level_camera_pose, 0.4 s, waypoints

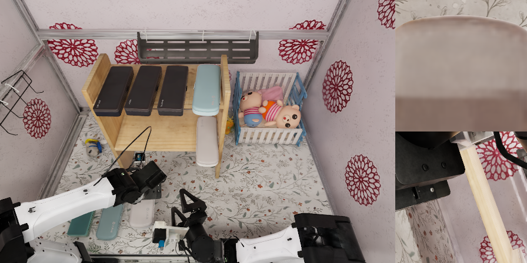R -59 678 278, -48 4 88, 33 -92 23, 91. L -191 754 365, -7 86 50, 100 4 8, 75. Camera 883, 0 77 64, 100 0 0
R485669320452504588533408523091 L452688341493586550600504508075

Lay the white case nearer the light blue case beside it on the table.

R494665328480527594566433533091 L445700340499585552600500501034
